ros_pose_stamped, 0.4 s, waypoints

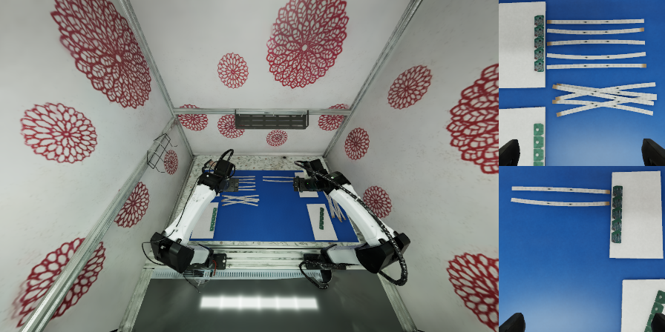R 319 -208 238, 49 2 -87, 1 -100 -1, 93. L 319 208 237, 50 -1 -87, -1 -100 0, 93. Camera -94 83 881, 65 0 -76, 0 -100 0
right_pose: {position: {x: 0.3189, y: -0.2077, z: 0.2378}, orientation: {x: -0.967, y: -0.004, z: -0.255, w: 0.007}}
right_gripper: {position: 0.0928}
left_pose: {position: {x: 0.3188, y: 0.2080, z: 0.2367}, orientation: {x: 0.966, y: -0.006, z: 0.259, w: 0.004}}
left_gripper: {position: 0.0928}

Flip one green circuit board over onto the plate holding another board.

right_pose: {position: {x: 0.3027, y: -0.2098, z: 0.2348}, orientation: {x: -0.976, y: 0.001, z: -0.219, w: 0.001}}
left_pose: {position: {x: 0.3044, y: 0.2083, z: 0.2342}, orientation: {x: 0.975, y: -0.002, z: 0.221, w: -0.002}}
